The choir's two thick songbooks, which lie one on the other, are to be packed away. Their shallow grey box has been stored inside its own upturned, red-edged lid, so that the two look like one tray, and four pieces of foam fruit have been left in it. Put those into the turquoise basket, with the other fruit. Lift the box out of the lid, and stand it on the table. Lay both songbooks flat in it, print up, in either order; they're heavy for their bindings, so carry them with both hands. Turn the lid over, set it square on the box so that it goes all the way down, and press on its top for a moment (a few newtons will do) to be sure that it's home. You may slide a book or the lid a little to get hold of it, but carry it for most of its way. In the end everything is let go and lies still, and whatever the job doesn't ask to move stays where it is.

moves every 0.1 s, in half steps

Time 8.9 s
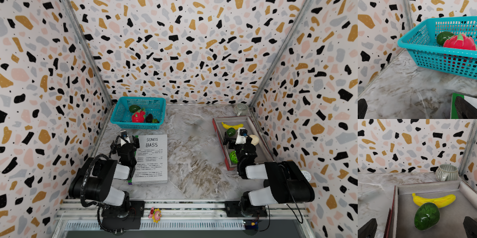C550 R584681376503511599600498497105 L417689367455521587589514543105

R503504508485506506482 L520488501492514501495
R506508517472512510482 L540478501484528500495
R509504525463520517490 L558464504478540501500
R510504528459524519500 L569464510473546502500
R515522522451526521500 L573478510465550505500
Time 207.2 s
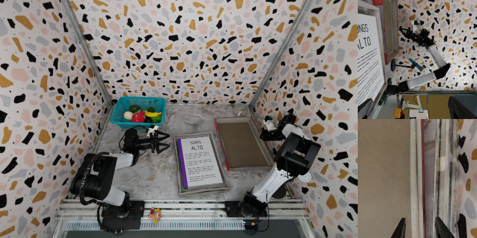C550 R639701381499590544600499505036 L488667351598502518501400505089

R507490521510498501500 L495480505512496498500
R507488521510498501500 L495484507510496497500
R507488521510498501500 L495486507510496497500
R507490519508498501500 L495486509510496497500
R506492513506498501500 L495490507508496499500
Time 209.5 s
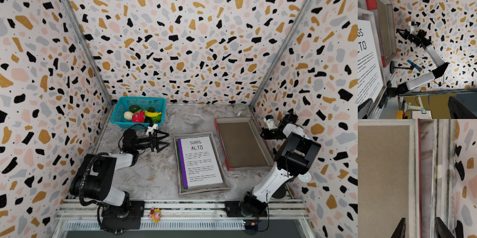C550 R640699384498587549600499506036 L487665351598500519500400500089

R500548500
R497558495
R497552494
R497544495
R499538496
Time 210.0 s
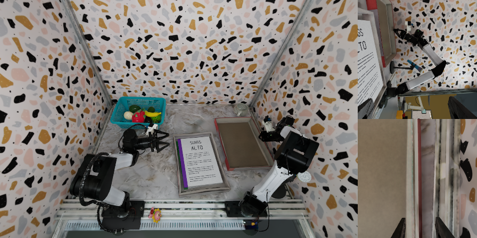C550 R640706385498587549600499506036 L487665351598500519500400500089

R497536495
R497536494
R495532491
R495530491
R495530491
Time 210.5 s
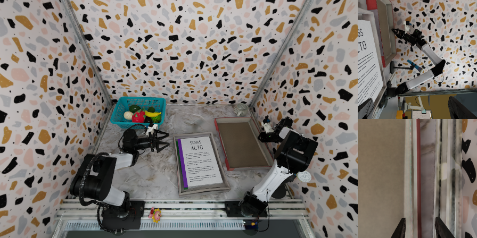C550 R640709385498587549600499506036 L487665351598500519500400500089

R495528491498500502464
R493526489495500503464
R493522489495500503486
R495522489
R495522489
R495522489
R495522489
R495520489
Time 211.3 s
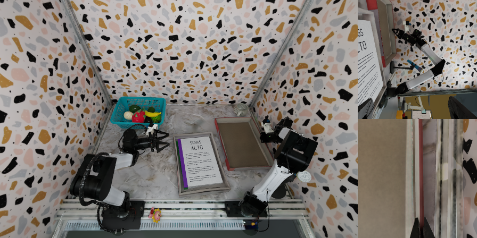C550 R640710385498587550600499506005 L487665351598500519500400500089

R495520489
R495520489
R495520489
R495520489
R495520489
R495520489
R495520489
R495520489
R495520489
R495520489
R495520489
R497488492498500500496
R501458494
R497418492500500500496
R495378489
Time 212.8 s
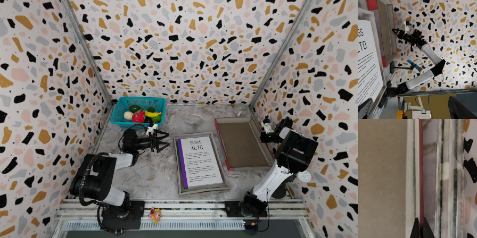C550 R640709384496587548600501507005 L487665351598500519500400500089

R491342489
R495354495506502499496
R490344497508502497496
R458356494506500501496
R428356496504496503496
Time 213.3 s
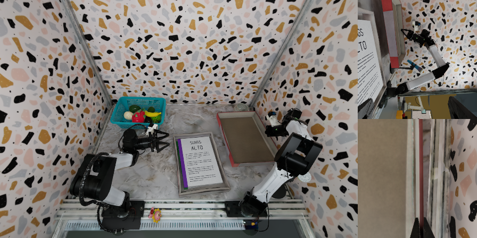C550 R639690384497588548600500507005 L487665351598500519500400500089

R407368499506496503496
R395382504506496503496
R399402502506498503496
R432420499506502503496
R435420501508504501496
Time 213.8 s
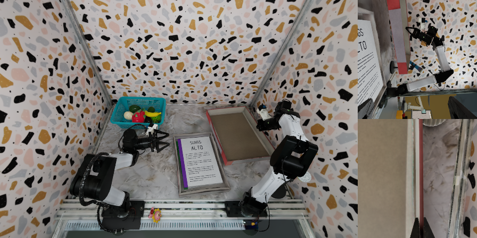C550 R621681386492589545599501515005 L487665351598500519500400500089

R431416505510502499496
R418408507512502500496
R430410507514502500496
R430412507514502502496
R430414509514502502496
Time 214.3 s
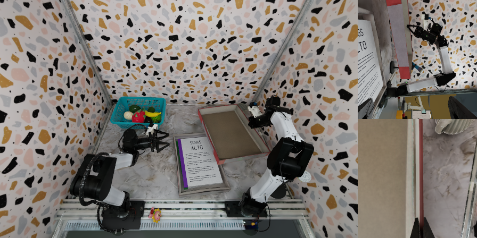C550 R608677388491589544598501519005 L487665351598500519500400500089

R420414511512502502496
R430416509514502502496
R428416508514500502496
R430420509514500502496
R424416512514498502496
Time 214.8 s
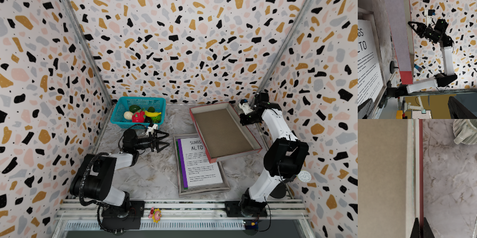C550 R594673391490589544597500523005 L487665351598500519500400500089

R413420516514494504496
R409428516514494504496
R415440517509494505496
R415450517507496505496
R416454521505496505496
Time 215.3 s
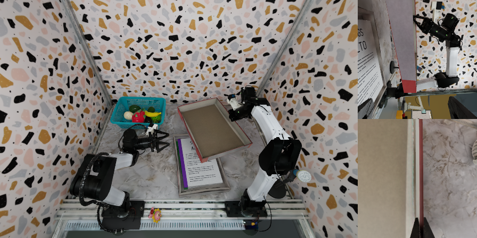C550 R576668395485588545594499533005 L487665351598500519500400500089

R421454517505496505496
R444454512507500505496
R455454508507502505496
R461454507507502505496
R460452511507502505496
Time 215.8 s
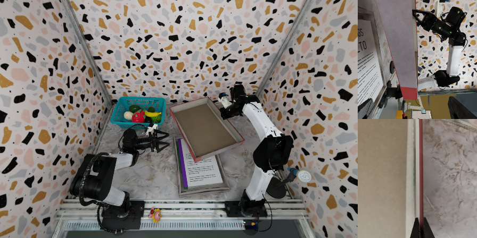C550 R565668397484588544593499537005 L487665351598500519500400500089

R462454509509502505496
R465454505507500507496
R471454504507502507496
R475454507509502507496
R475454505509502507496
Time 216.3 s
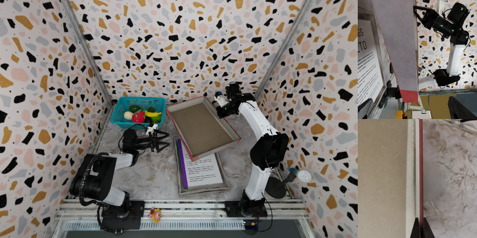C550 R560667399482588543592499539005 L487665351598500519500400500089

R473454502509502505496
R473454504509502505496
R479454503507502505496
R488454502507504507496
R492456501507504507496
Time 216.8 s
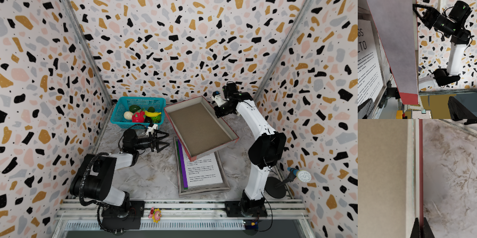C550 R557667399482589543591499541005 L487665351598500519500400500089

R494456499509504507496
R494456501509504507496
R494456501509504507496
R494456501509504505496
R494464499507502505496
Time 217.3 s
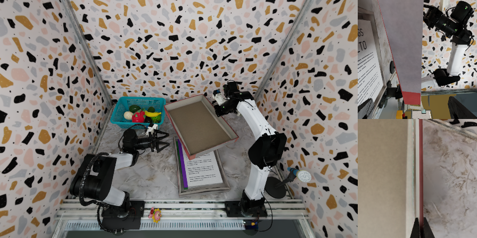C550 R557664400482587545592499539005 L487665351598500519500400500089

R495474495506502503496
R495482493
R497484494
R499486496
R502492498
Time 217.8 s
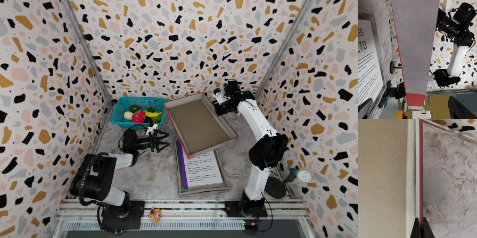C550 R557661399481586547592500538005 L487665351598500519500400500089

hold
R502506500
R502506500
R502506500
R500506500
R502506500
R500506500
R500506500
R500506500
R500506500
R500504502
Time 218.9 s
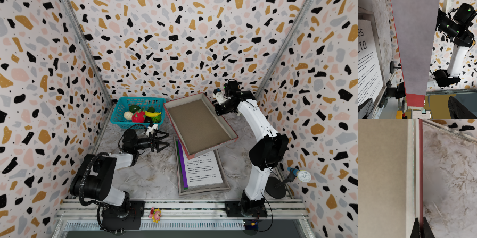C550 R557662399481587546592500538005 L487665351598500519500400500089

hold
hold
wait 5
L529496508
L555492514503500496500
L558490516
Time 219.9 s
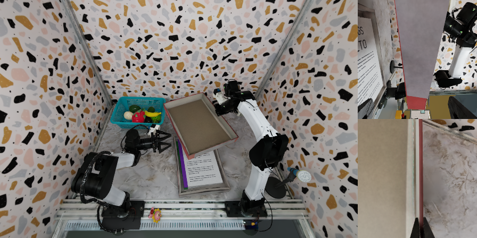C550 R557662399481586547592500538005 L491667351598501518500400503089

L558480522507498495500
L547468527513494496500
L545466528513494496500
L541470522511496495500
L534476519511496495500
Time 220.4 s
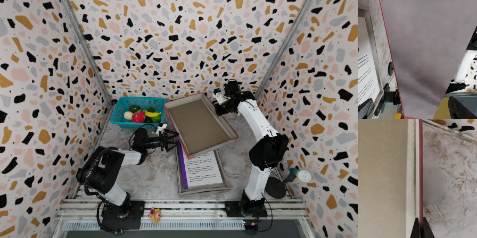C550 R557662399481586547592500538005 L500667353598500518500400503089

L528478518508496497491
L524474515511496495491
L524472515511496495495
L526474514509498495500
L524474513509498495500
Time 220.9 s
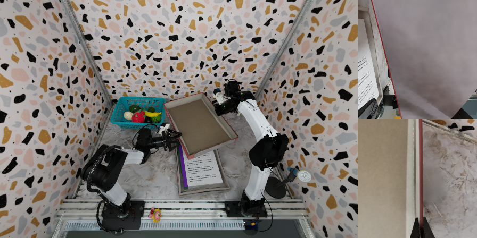C550 R557662399481586547592500538005 L504667354598501519500400503080

L520472513511498495486
L514472512511498495486
L511474510511498495482
L511474510511500495489
L511474508511500495494
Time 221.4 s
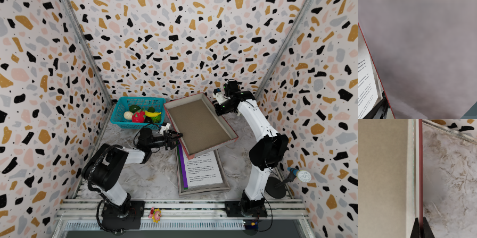C550 R557662399481586547592499538005 L505667355598500520500400503057

L509476507508500497500
L507476505508500497500
L504482503506500497500
L502488500504500499460
L500492498504500499460
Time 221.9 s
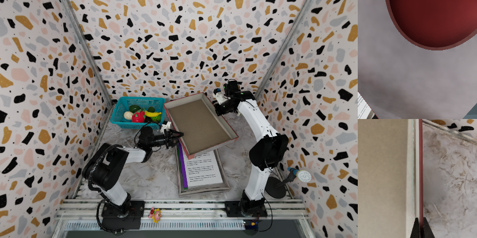C550 R557662399481586547592499538005 L506665356598499520499400500043

L500494498504500499460
L500494498502500498460
L500494498502500498460
L500494498
L500494498
L500494498
L500494498
L500496498
L500496498
L500496498
L500496498
L500496498
L500496498
L500496498
L500496498
L500496498
R500502498498500502528 L500496498
R500502498498500502528 L500496498
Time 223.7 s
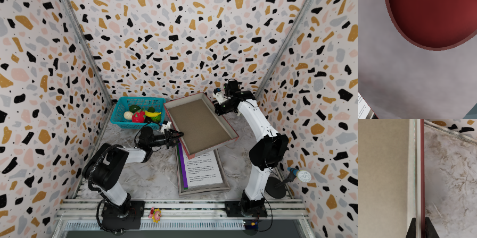C550 R556661399480586547592500539022 L506664356598498520498400500043

R502502498498500500519
R506502501 L495504503
R508504501 L495508503
R508504499 L495508503
R514482484 L498508502
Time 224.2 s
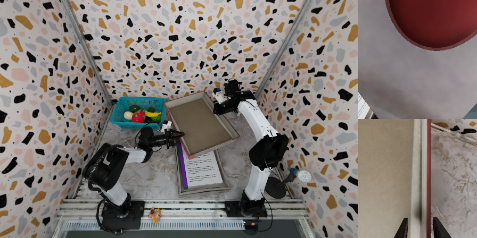C550 R556661399479586547592501539031 L507663356598497520497400499043

R518458470 L498508500
R524436459 L498508500
R527424451 L498506500
R554444447496506501500 L498506500
R580462446491510505500
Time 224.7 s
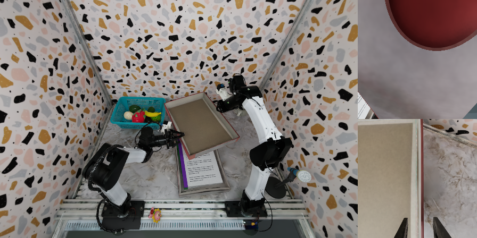C550 R560651395480586547593502537031 L507664356598498520498400499043

R594480448489512509500
R591492444488510511500 L492500501502496500490
R577500438488508511500 L488498500500490500490
R568504435488506513500 L484498500500488500490
R558508429490506513500 L484496502500484500490
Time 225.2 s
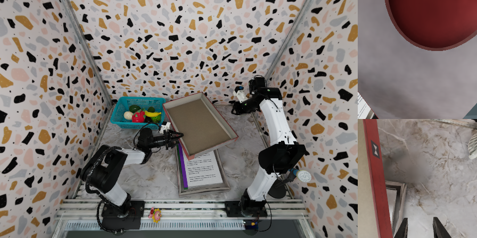C550 R579651388480588544596509525031 L505664355597498522498400499043

R551514422492508515500 L481496505500482500490
R543518419492508515500 L481498505500482500490
R537518420496508516469 L487500508529484508490
R535520424498508516469 L493502509558488518490
R529526423498508514488 L497502508579490525490
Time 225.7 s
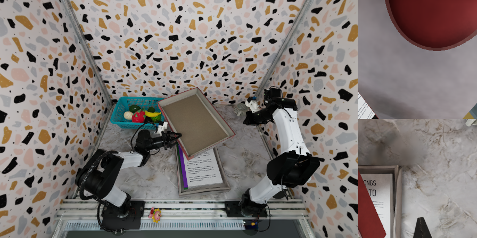C550 R590657373477589539597520513000 L503664355596499529503401484043

R528526425498508514500 L497500506593492529490
R526526425498506514500 L497500504601494532490
R526528427498506514500 L497500504601494532490
R526530425498506514500 L497500504603494532490
R525532423496506514500 L500500502605494533490
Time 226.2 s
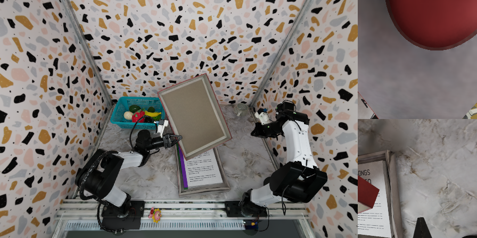C550 R598663359474589537596527502000 L502664355595499530520429433043

R523532422496506514500 L500498502605494533490
R508522445498500512500 L500498502618494538490
R493512463499496510500 L500498502631494542490
R483504479501492508500 L500500502643492546490
R480504481499494506500 L500498502649492547490
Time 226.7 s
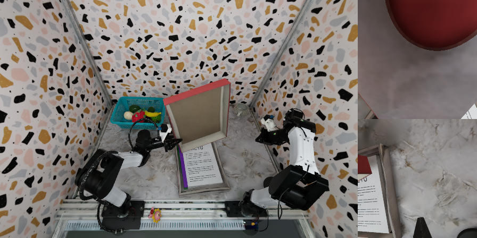C550 R603666353473588538595530498000 L502664355595499530530500405043

R483504479499494506500 L500500502651492549490
R483506479497496506500 L500498502653492549490
R486504484497496506500 L500500502653492549490
R491502489 L500500502653494549490
R495502493 L500500502651494549490
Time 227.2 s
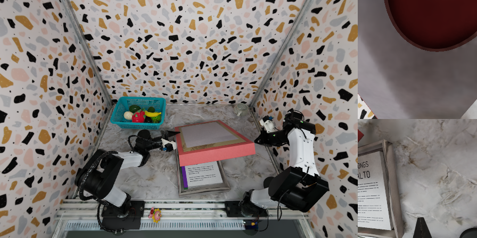C550 R600666351470588537595532500000 L502664355595499530518584449043

R499502496 L500500502649494549490
L504528501608496537490
L506556501565496525490
L508576499530498516490
L510586501511498512490
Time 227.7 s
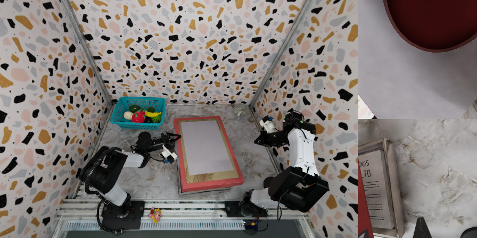C550 R600667350469588536594533500000 L502670355595501531498600504043

L508568501503498508490
L508540499
L508532499
L508534499496500499490
L508542497492500501490
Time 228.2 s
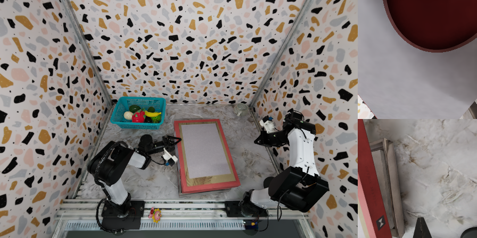C550 R600667350469588536594533500000 L503677356595502531495599510043

L506542497490500503490
L507536495490500501490
L506536497490500501490
L506540497488500500490
L506538497488500500490
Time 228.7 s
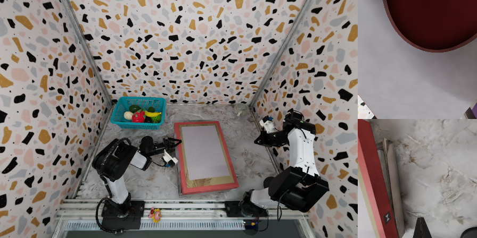C550 R600667350469588536594533500000 L503680355595503531493599512043

L506530497488500500490
L505524497488500500490
L505520495488500500490
L505520495486500500490
L505520495486500498490
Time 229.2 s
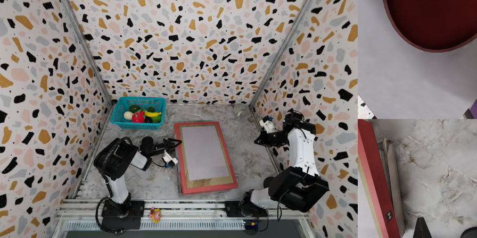C550 R600667350469588536594533500000 L503681355595503531493599513043

L505520497486500498490
L505518497486500498490
L502514498488498498490
L500504500492498499490
hold
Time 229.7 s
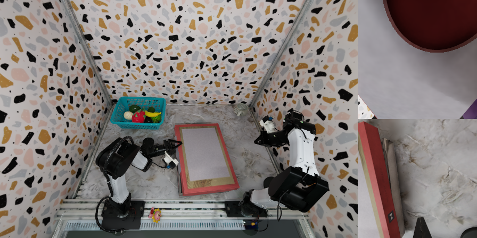C550 R600667350469588536594533500000 L504684355595505532493599507043

hold
hold
hold
hold
L502516500500506502490
L502532500502510502490
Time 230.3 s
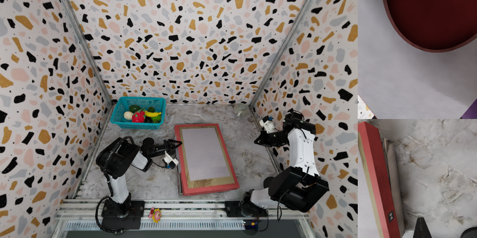C550 R600667350469588536594533500000 L504685355595505531493600505043

L504542503501508504490
L506534503506508503490
L503506505512506500490
L501492508514504498490
L499492510512502500490
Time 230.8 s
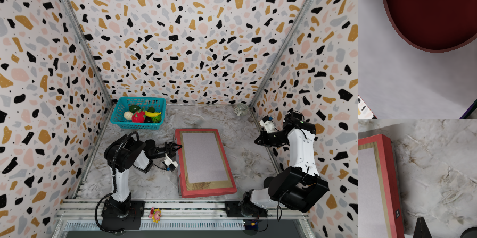C550 R600667350469588536594533500000 L504692354595509529490600502043

L496494514510500499490
L494496515508500499490
L494502515506500501490
L496506514504500503490
L499510510499502506490
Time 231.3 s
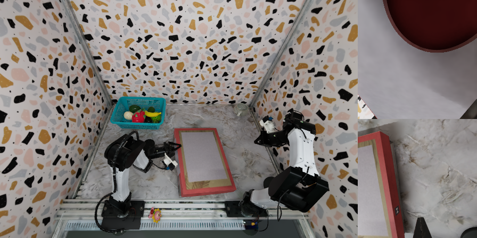C550 R600667350469588536594533500000 L503693355595509531490600502043

L501514508497502510490
L501514508497502510490
L499510506497504510490
L499502504499504506490
L499494504501504504490
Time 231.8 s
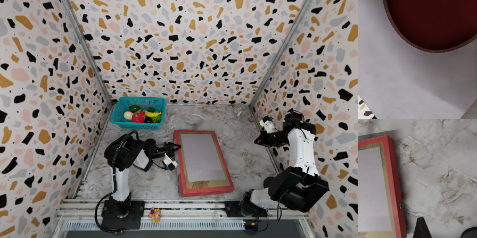C550 R600667350469588536594533500000 L503697356594515531485599496043

L502486502504504503490
L502484502506506501490
L502486502506506501490
L502486502506506501490
L504486501506504499490
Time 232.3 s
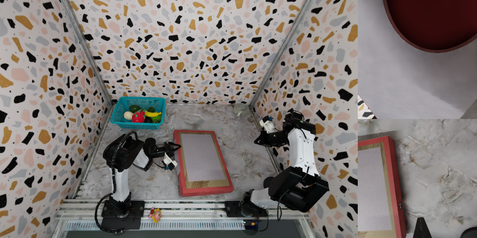C550 R600667350469588536594533500000 L502697357594516530484599497043

L504486501504504499490
L502492498
L502494498
L500496498
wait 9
L496500499
L492504501
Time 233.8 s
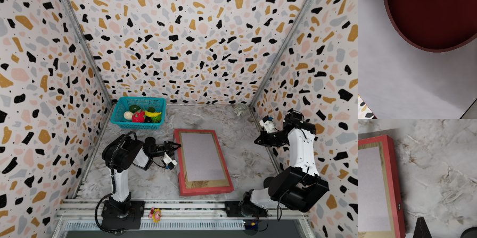C550 R600667350469588536594533500000 L502696357594515529485599498043

L488504500
L488506498
L492502499500500502514
L496500497498500502509
L484502496497498495514
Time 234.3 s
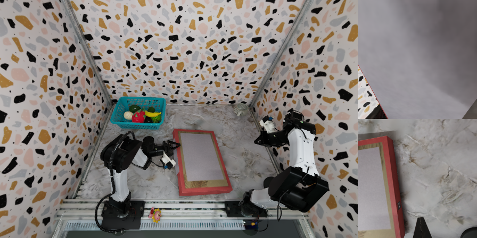C550 R600667350469588536594533500000 L501694356596513526486599500053

L470512500493494493505
R470506498497494494500 L463520503493492493507
R442514494491486489500 L464532501490490497500
R420518491490482484500 L472536498488490498500
R415524484486482484500 L480536499488488500500
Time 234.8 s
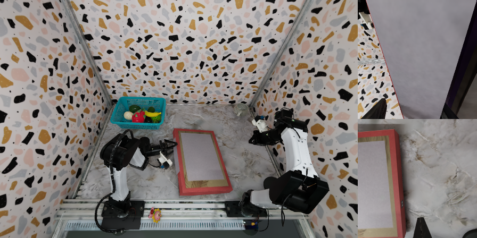C550 R591667350471590532596528508000 L497691356596507526492600503059

R420530483484486482500 L484536502487486504500
R426532484482486481500 L486538502485486506500
R426534484483488479500 L487548504484484510500
R428534484483488479500 L487554506484482512500
R429536484483488479500 L489558509484480514500
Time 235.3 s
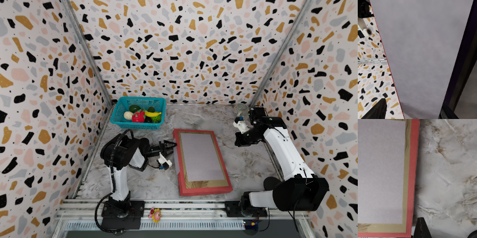C550 R573670348478595520596518521000 L496692355596507527492600502059

R431538486481490479500 L489566509484478516500
R429536488483488477500 L490570511483476520500
R429530488485488478500 L491574509483476520500
R429524490485488478500 L489570509483476520500
R429522488485488478500 L485566506483478518500
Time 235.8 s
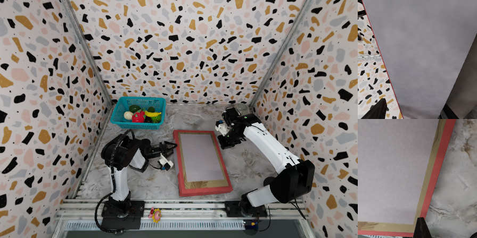C550 R556676347488599509594509533000 L497696356594512532487599500059

R431524486485488478500 L485562506484480516500
R432530483483488477500 L471558502484480514500
R434534483483486475500 L460556500484480514500
R442534484485488478500 L452556499484480514500
R452542483488492482500 L438536497482480514506
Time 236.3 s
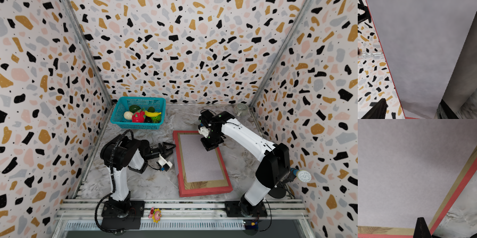C550 R540682346497600499590503544000 L493697356592514535485599499061

R462544485492498487500 L430510494484482510506
R469542490495502491500 L439488492489486507500
R473542492499502494500 L457488490489490507500
R478538495 L474506486481492507500
R485538494 L480516487477492507500
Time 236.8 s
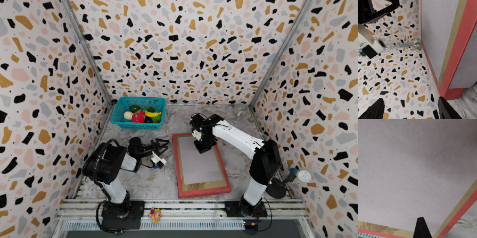C550 R533686345499600499590501544000 L485686356591511540486599503065

R491540491495502493500 L481522491477490507500
R495538489495502491500 L481530493477490507500
R498536488495500491500 L484532496477490507500
R498532486495500493500 L484532498479490507500
R500532486495500493500 L486530500481488505500
